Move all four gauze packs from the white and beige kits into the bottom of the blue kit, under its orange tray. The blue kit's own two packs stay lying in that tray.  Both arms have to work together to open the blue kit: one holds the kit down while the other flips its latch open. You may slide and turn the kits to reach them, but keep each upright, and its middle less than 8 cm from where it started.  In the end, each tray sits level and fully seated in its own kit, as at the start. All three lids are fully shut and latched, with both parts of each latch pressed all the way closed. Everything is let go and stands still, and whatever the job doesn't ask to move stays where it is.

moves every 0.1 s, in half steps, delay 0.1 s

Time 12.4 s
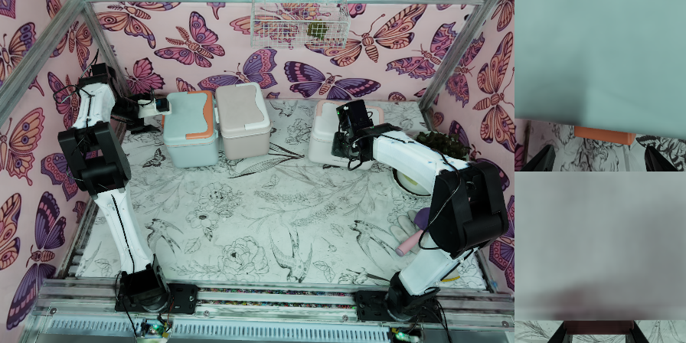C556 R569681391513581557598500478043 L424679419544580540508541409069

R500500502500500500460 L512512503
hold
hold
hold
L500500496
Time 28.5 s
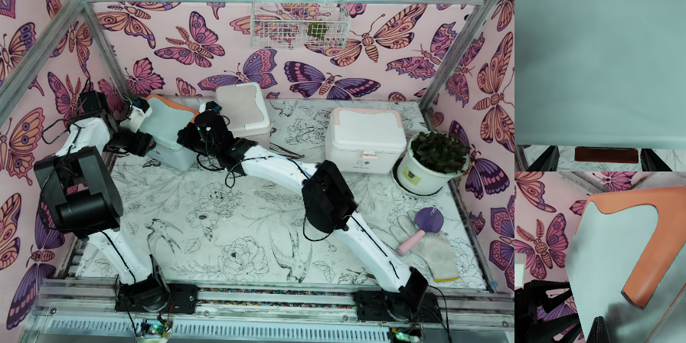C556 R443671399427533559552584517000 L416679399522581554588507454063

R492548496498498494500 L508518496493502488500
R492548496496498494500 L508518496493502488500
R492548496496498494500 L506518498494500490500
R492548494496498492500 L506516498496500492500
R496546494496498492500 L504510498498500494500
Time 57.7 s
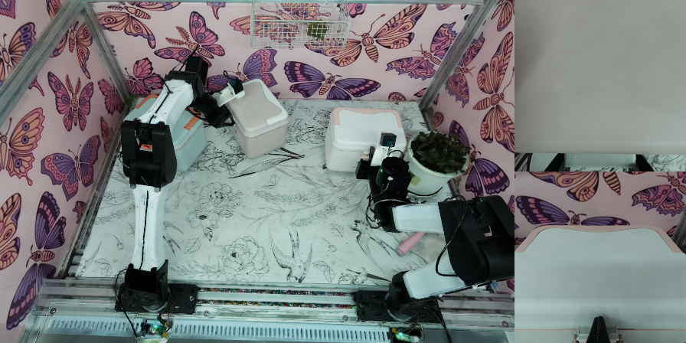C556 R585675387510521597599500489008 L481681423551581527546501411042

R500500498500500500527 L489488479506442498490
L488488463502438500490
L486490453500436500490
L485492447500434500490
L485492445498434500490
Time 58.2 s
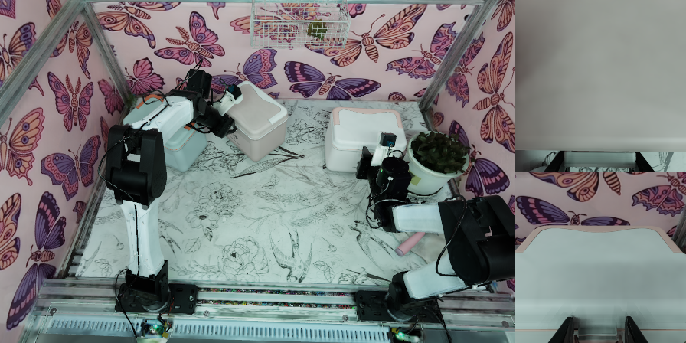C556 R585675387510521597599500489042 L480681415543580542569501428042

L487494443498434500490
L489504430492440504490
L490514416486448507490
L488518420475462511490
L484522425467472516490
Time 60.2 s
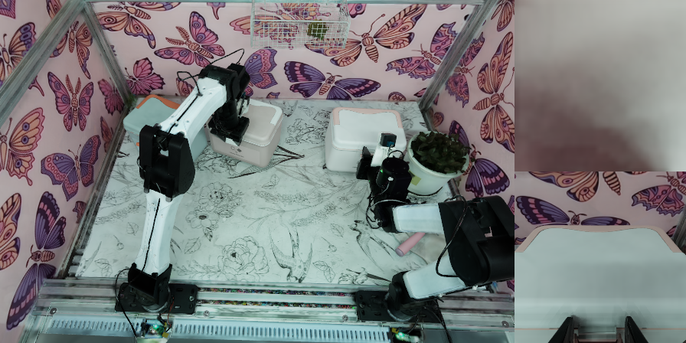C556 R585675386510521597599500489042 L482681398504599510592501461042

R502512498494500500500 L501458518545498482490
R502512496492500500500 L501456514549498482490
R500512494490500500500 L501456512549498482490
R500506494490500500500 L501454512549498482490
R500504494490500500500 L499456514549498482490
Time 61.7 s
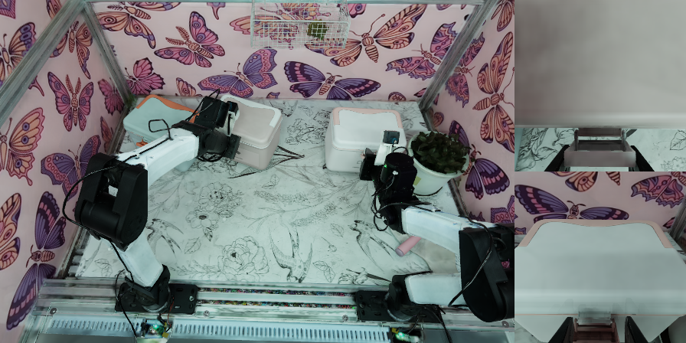C556 R585673383511530595599499489042 L481679395523580555592500461042

R496486508 L494488496
R496484510 L496488496
R498486508 L496488496
R500492504 L496488496
L496490498
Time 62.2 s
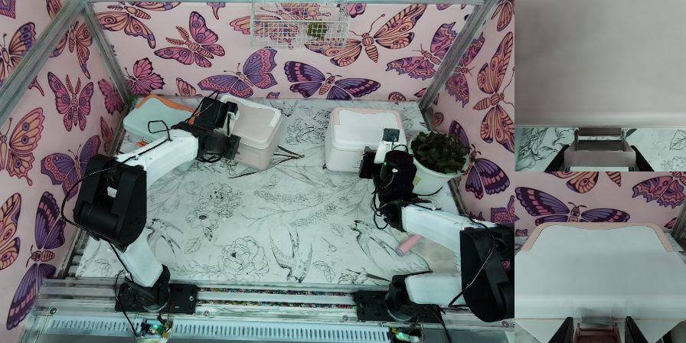C556 R585672383510530595599500489042 L481679395523580556592500461042

L498492500
L498494502
L498496502
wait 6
R498492506508498500500 L505484516522500493490
R499486512512498499500 L511472529541500484490
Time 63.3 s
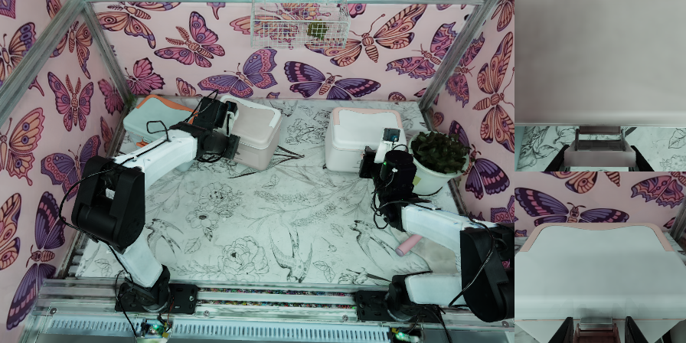C556 R585672383511530595599500489042 L481678395523579556592500461042

R497488514514498499500 L511474527549500480490
R497496514512498499500 L511476527549500480490
R497504512510498498500 L511478525547500480490
R496506510510498498500 L509480526547500480490
R496512504508498498500 L509480526547500482490
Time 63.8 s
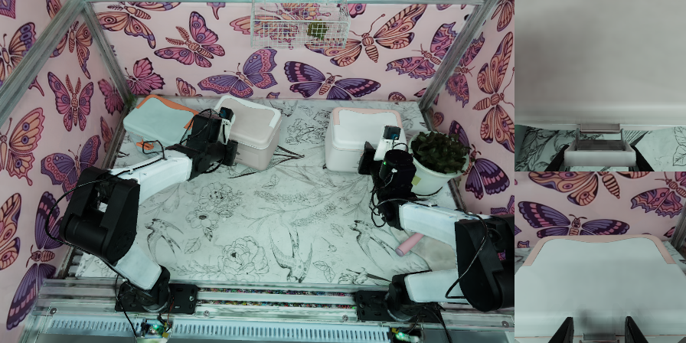C556 R585669386510523597599502489042 L480678394529564571592500461042

R498514500506498498500 L507480524547500482490
R498520494 L507476522545500482490
R500526492 L507474520545500482490
R500530490 L507474518545500482490
R499532488 L507474518545500482490
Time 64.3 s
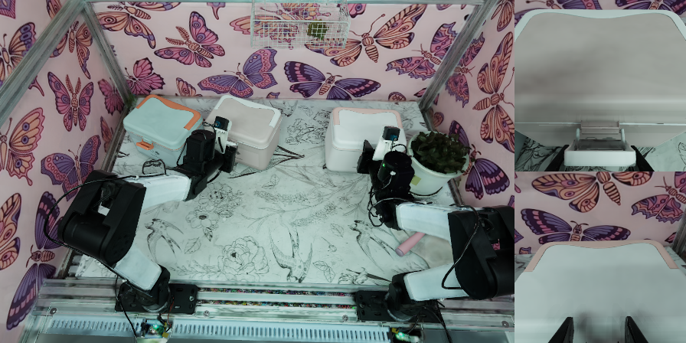C556 R584670387510519598599503489042 L480679394534545582592500462042

R499532488 L505474518543500482490
R499532488 L505474516543500482490
R500532490 L505474512543502482490
R500532492496498494500 L502474510543502482490
R500528494496498494500 L502472508541502482490
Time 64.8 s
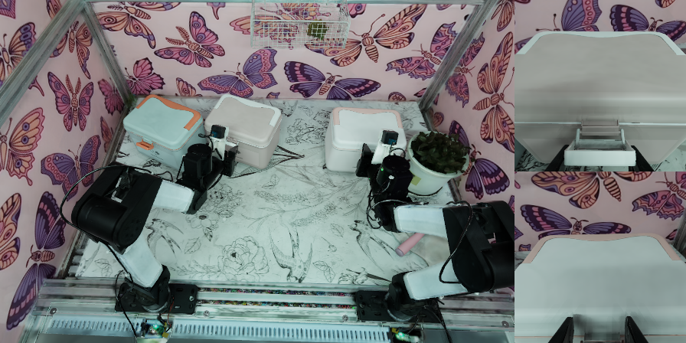C556 R584672387510519598599503489042 L481679395537527589593500462042

R502526496496500496500 L502472504541502484490
R502524496 L502496502531502486490
R502522498 L502520500522502491490
R502518498 L500518498514502493490
R502516498 L500516494508502498490
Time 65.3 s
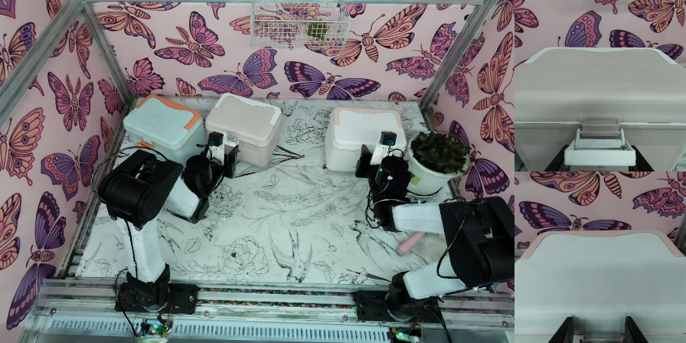C556 R584674387510520598599502489042 L481679396538510592593500462042

R502514496 L500512492
R502514496 L500512492
R502514496 L500512492
R502514496 L500512492
R502514496 L500512494
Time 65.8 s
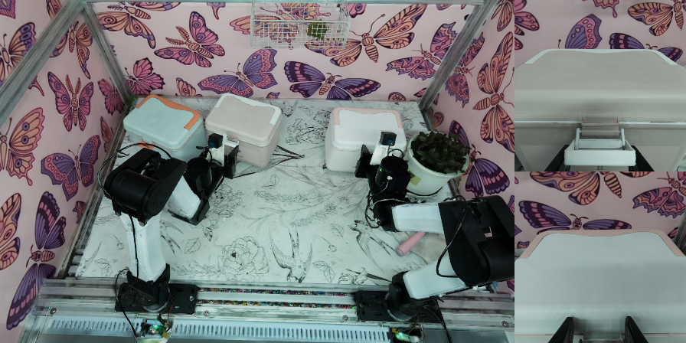C556 R584674387510520598599502489042 L481679396538507592593500462042

R502512496 L500512494
R502510496 L500512496
R502506498 L500512498
L502512498
L502512498
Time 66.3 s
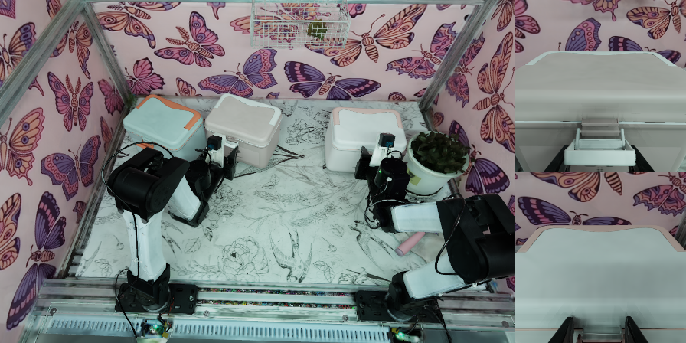C556 R584676387510520597599501490042 L481679396538505592592500462042

L502510498
L500512498
L502510498
L502510500
L500510498
L500510498
L502510498
L500510500
L502510498
L500510498
L500508500
L500508500
L500506500
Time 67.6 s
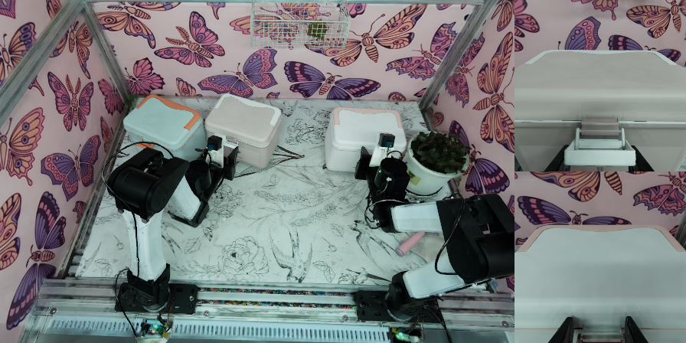C556 R584676387510521597599501490042 L481680396538506592592500462042

L500506500
L500506500
L500504500
L500504500
L500504500
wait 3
R500500500500500500460 L500502500500500500526
R500500500500500500460 L500500500500500500526
R496500500500498500472 L500500500500500500524
R498500500500498500471 L500468506512498495500
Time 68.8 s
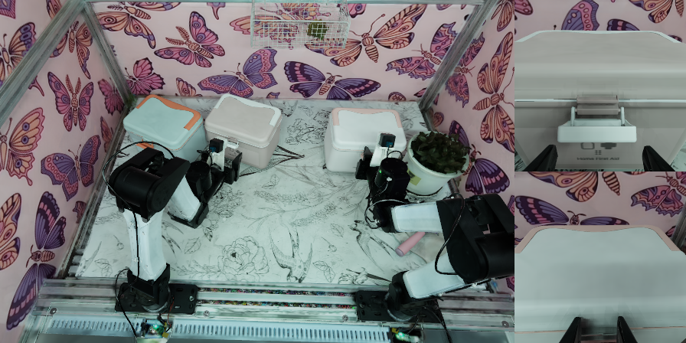C556 R585676387511520597599500489030 L481686395539515591592500460066

R498500500500498502471 L500450510518496491500
L500448510520496491500
L500450510518496491500
L498466510512498495500
L498486506504498498500
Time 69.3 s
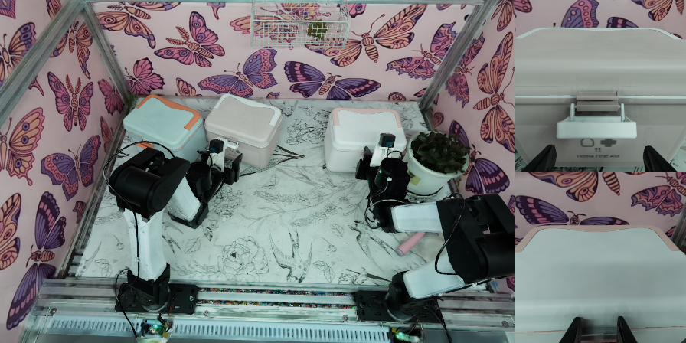C556 R585676387511520597599499489030 L481685395539513591592500461067

R496500500 L498478500
R496500498 L496464496
R496500500 L496460490494498502500
L493466486488498505500
L491480480480498507500
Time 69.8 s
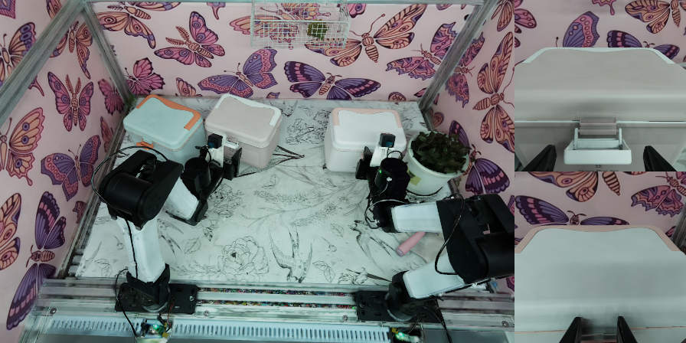C556 R585676387511520597599499489030 L481678395539510592592500461067

R496500500 L489490475474498509500
L497490472470498505500
L503486472468498502500
L527488475464502498500
L547490476462504494500
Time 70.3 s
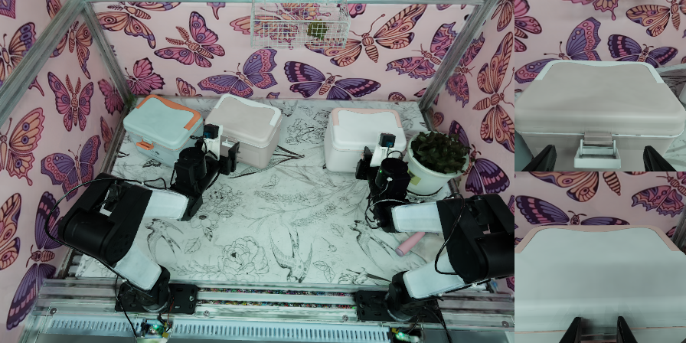C556 R585676387511520597599499489030 L480668391538517591592497462067

L565492473457508490500
L573492470453508488500
L583486470451510486500
L593478469451512482500
L611476475451514478493
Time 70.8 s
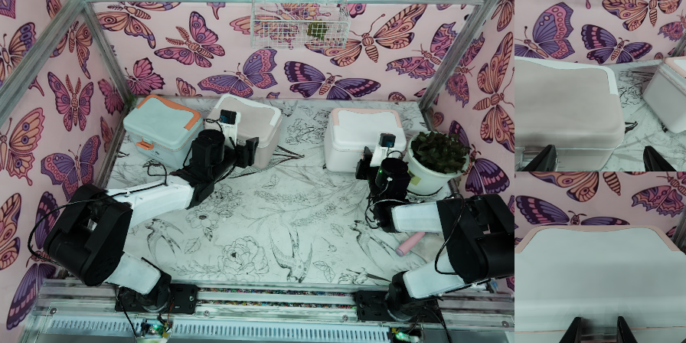C556 R585676387511520597599499489030 L496660388548531582588481456067

L627482480449516476493
L642522489445518479476
L646556493441520483479
L642582497441520487468
L640584501445520489479
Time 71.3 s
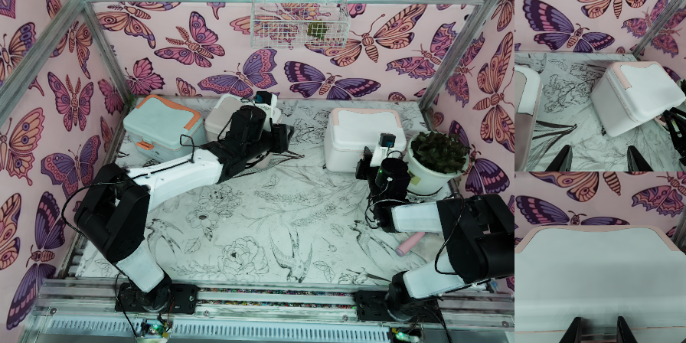C556 R585676387511520597599500489030 L524655389562541567578457454036

L624570504453516488469
L612556505461514488479
L582540502472510491493
L562530499480508495500
L536522494486506497500
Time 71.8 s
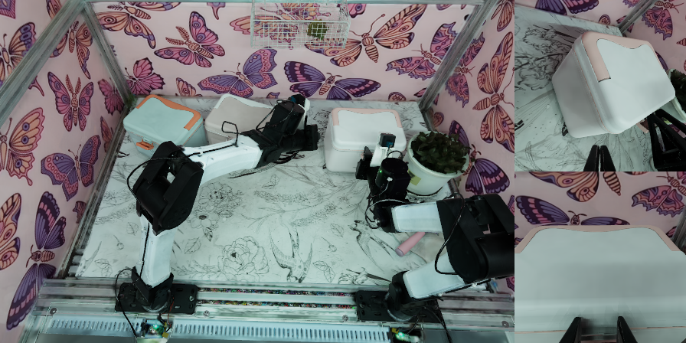C556 R585676387511520597599500489030 L546666392571549551570442459000

L520516491490504498500
L509516490492504500500
L508516492492502502500
L508516492494502502500
L508516494494502502500
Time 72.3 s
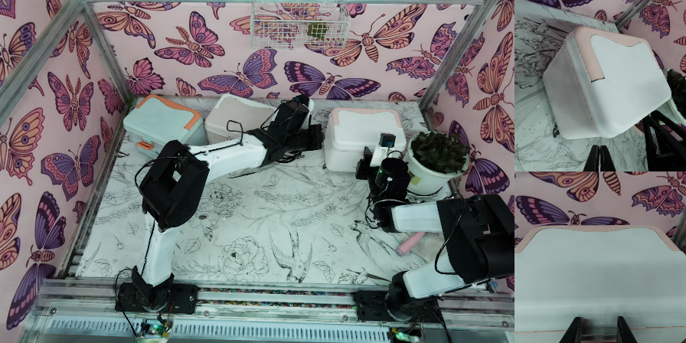C556 R585676387511520597599500489030 L549667392572549549569439460000

L508514494494502502500
L506512496
L502506496
hold
hold
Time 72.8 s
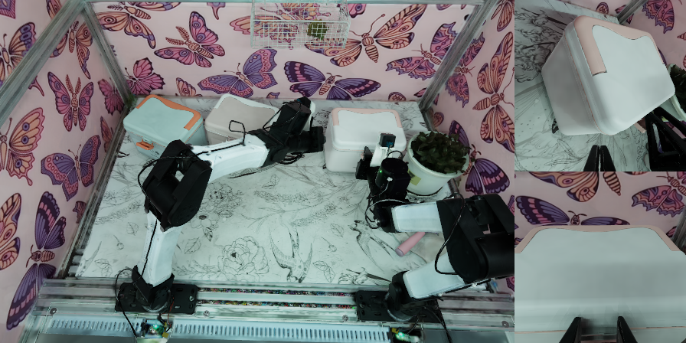C556 R585676387511520597599500489030 L550669391572551547569439461000

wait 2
R500516492482500499490
R499532486464500500490
R499522488460500498490
R502518490458500498490
R502516490456500498490
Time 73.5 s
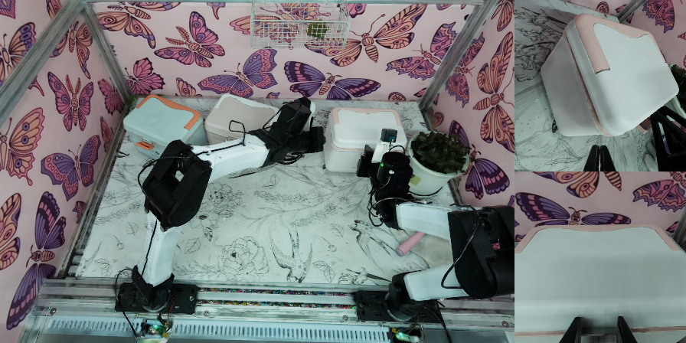C556 R585673387510527596599501489030 L550669391572551547569439461000

R503512488456500498490
R503510488454498498490
R503510486454498498490
R503508488452498498490
R503506486452498498490
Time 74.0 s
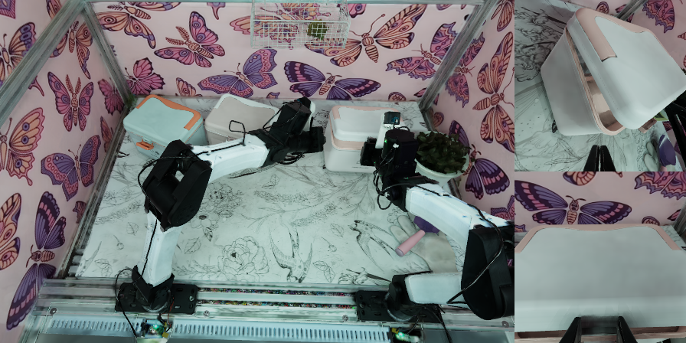C556 R585666388510543590599501489030 L550669391572551547569439461000

R504496492454498498490
R504490500456498498490
R504484510464498498490
R505478516472498497490
R505484512482496497490
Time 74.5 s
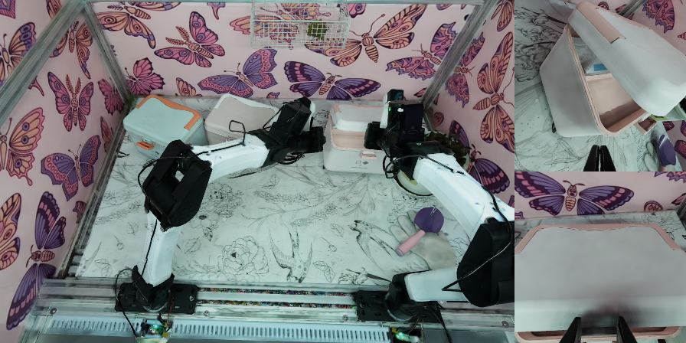C556 R585659391509559580599502488030 L550669391572551547569439461000

R505486512488496495490
R502494508494494494490
R502496506496496494490
R502498504498496494490
R502498504498496494490
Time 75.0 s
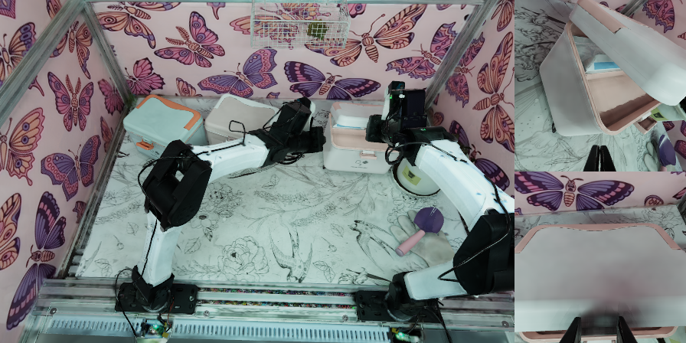C556 R585657392509563577599502487030 L550669391572551547569439461000

R502498504498496494490
R502498504498496494490
R502500504498496494490
R502500504498496494490
R502500504500496494490
R502500504500496494490
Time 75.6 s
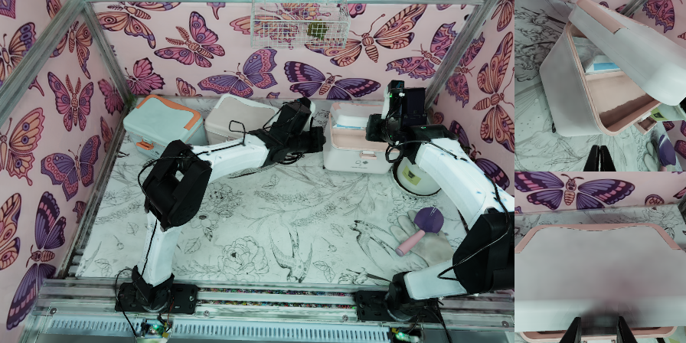C556 R585657392508564576599501488030 L550669391572551547569439461000

hold
hold
hold
hold
hold
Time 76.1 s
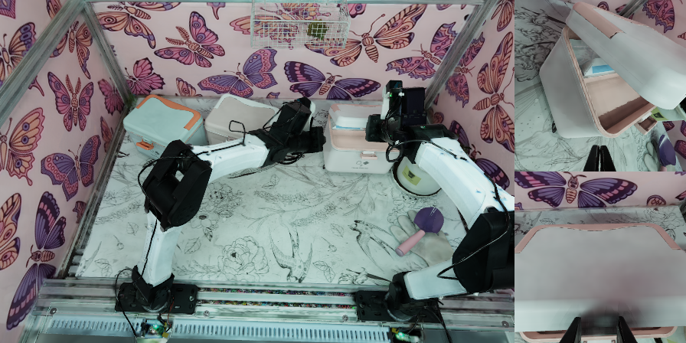C556 R584657392508565576600500490030 L550669391572551547569439461000

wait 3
L517506513498500502500
L535514524496500504500
L556512537498500504500
L564524541498500504500
L547538528494500506500
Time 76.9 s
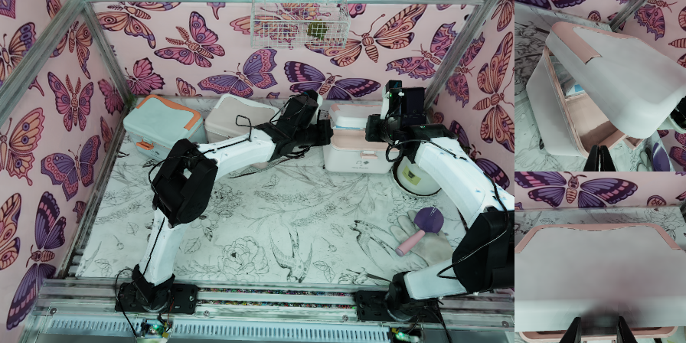C556 R584657392508565576600499490030 L556665395574548548567438459000

L529538521494498506500
L511530513494498506500
L503522512496498504500
L500518510
L500518510
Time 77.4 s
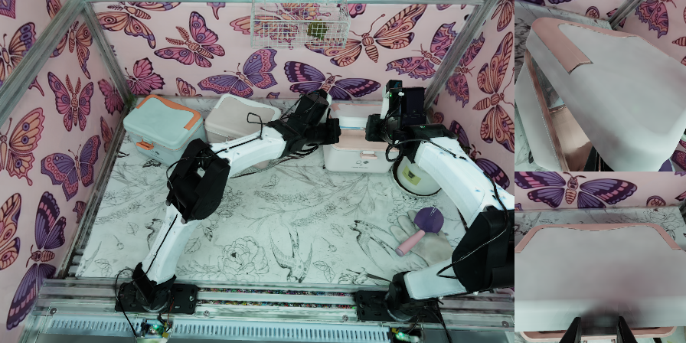C556 R585657393508565576599499490030 L561667397573550546568439459000

L500518510
R502498498500500500514 L500518510
R502498498500500500513 L500518510
R502496498502502500512 L500514508
R504494496 L500506504
R504470494516504497500
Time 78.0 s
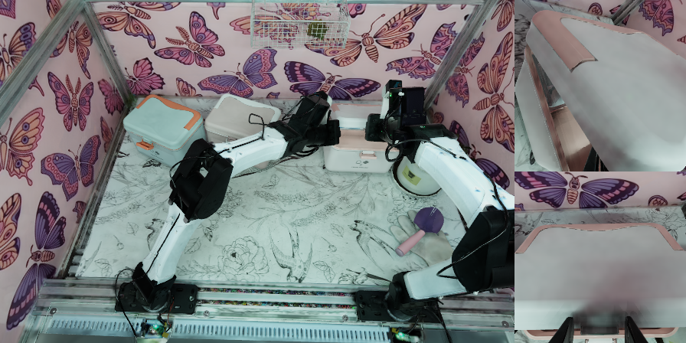C556 R584657393507565576600501490042 L562670398573551546568439460000

R502444492530502499500 L500496502
R503466474538502498500 L500496502
R500494458540502496500
R500524460538504494500
R501530472538504494500
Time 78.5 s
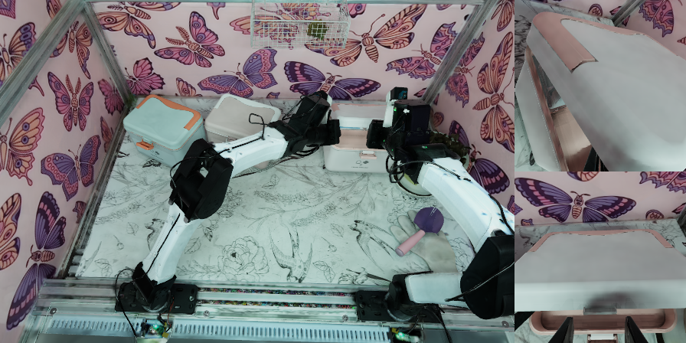C556 R584657387506553584600503491042 L562670398573551546568439460000

R504520490540504494500
R506510496542504494500
R506520498532504492478
R508536494522502491478
R508522498516502493489
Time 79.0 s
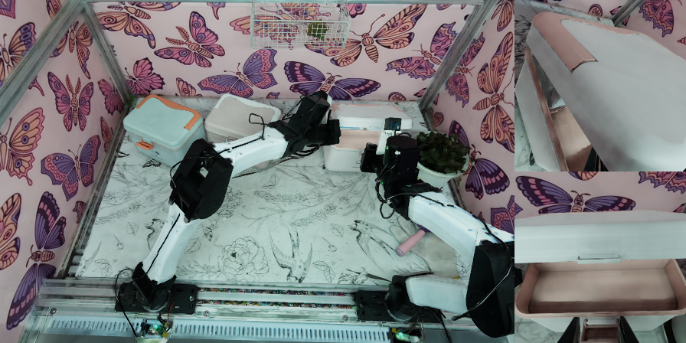C556 R583669383507541591600503491026 L562670398573551546568439460000

R506510500510502494500
R506492502510504494500
R506490502508504494500
R506498498504504494500
R506504496500502494500
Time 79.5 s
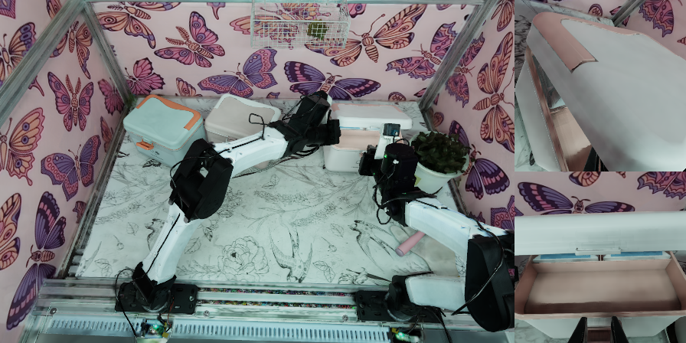C556 R583670383508536593600503491020 L562670398573551546568439460000

R506508496
R504508496
R504504496
hold
hold
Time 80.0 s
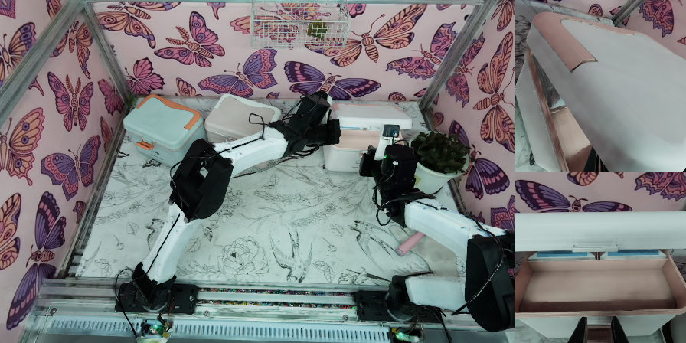C556 R584671383509536593599500490020 L562670398573551546568439460000

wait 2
R499496522506496500500
R498494546510492500500
R497510556502492500500
R499518560494494500500
R496494544492494502500
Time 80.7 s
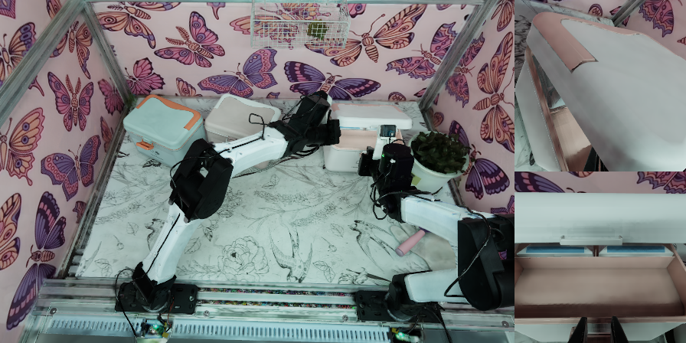C556 R585675387509539592600498491020 L562670398573551546568439460000

R495480528490496502500
R495460520486496503500
R495448520482496503500
R497434524482496505500 L504488502504500496500
R499432524482498505500 L510478506508502492500
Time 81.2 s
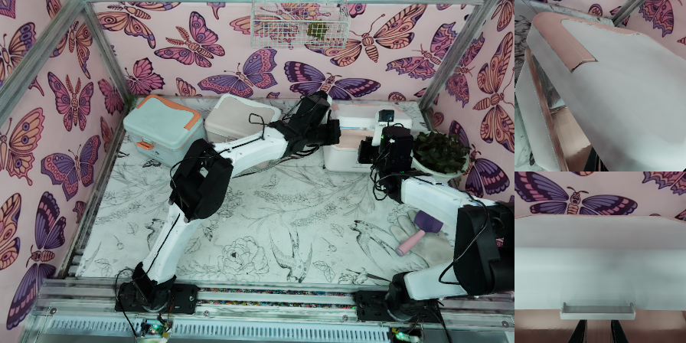C556 R585670394508544590600498492020 L562670398573551546568439460000

R499442524480498505500 L461486482508500498500
R499450526478498505500 L412498456506498506500
R500458534476498505500 L371480448515496515500
R502466538474498505500 L362422469531492513500
R500470544474498505500 L362376501549490510500
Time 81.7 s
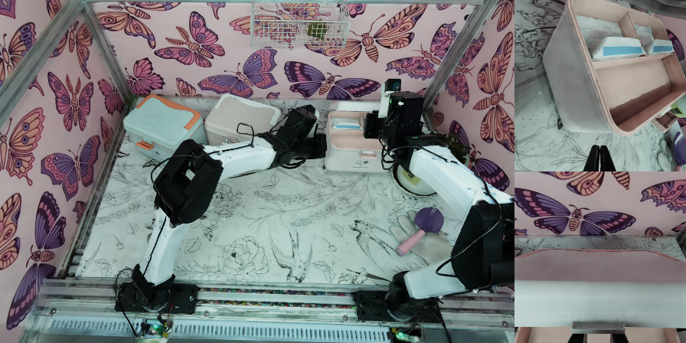C556 R585655401508550586600497493020 L550676391568557546573443462000

R500470546476498505500 L354380511557486511500
R500474546480500505500 L352418509555486519500
R502478544482500507500 L352456505551486526500
R502484540484500507500 L354472501550486530500
R502486538486500507500 L350472501552484530500
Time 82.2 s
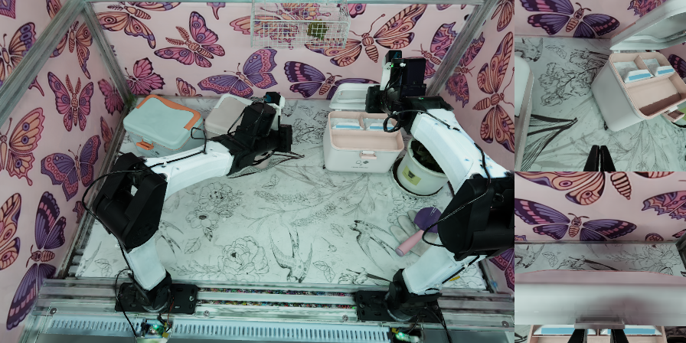C556 R586646411508557581600497493020 L522660391559547566581462455000

R500492532490500506500 L358460501557486525500
R499496526492500506500 L370450500561490521500
R499500520494500506500 L364474499557488519531
R501500520494500506500 L352500497549484520531
R501502514496500506500 L378528502535484518535
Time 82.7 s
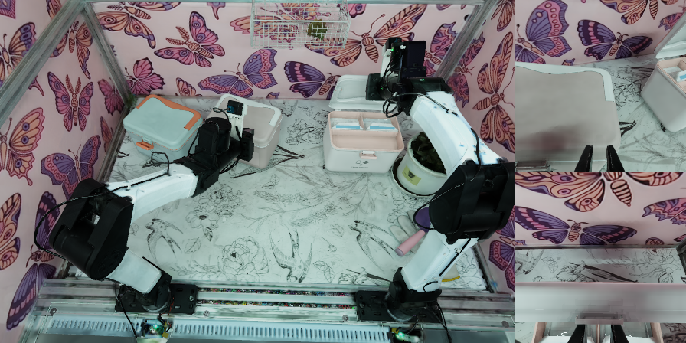C556 R586643417508560580600497493020 L493660391545535583589487457020

R500502510496500506500 L414534508527490515515
R498504506496500504500 L471532517516498509508
R498504506 L499546524506502508500
R498502506 L505536516502504506500
R498504506 L502512506504504504500
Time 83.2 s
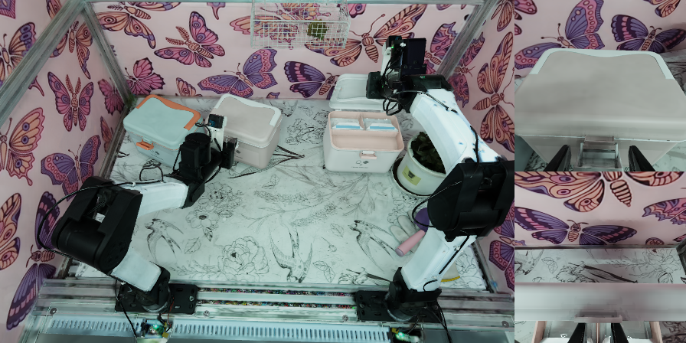C556 R586643418508561579600497492020 L480671395535532588593498464044

R498504506 L500482500510504500500
R498504504 L498478500510504500500
L498482498508502500500
L498486496506502500500
L498488496
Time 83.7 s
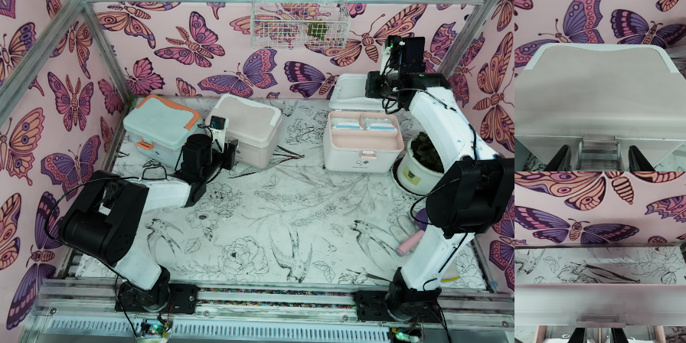C556 R586644419506562578600499493020 L481672396536531588593499463044

L498492496
L498494494
L498498494
L498502494
L498506496
